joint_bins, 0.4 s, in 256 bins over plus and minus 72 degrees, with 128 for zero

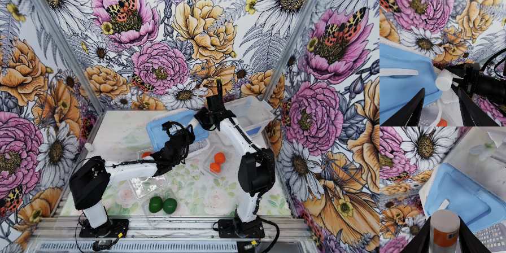R joints 17 106 94 -34 -15 59, 475 -117 221, 59 43 -68, -35 -62 -70, 44. L joints -54 103 66 28 -39 -50, 384 -54 244, 96 -25 -12, -10 -71 69, 60. Camera -123 -68 867, 64 -1 -76, 0 -100 1

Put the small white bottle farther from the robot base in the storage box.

121 134 152 105 147 122 87 138 118 131 87 129 158 164
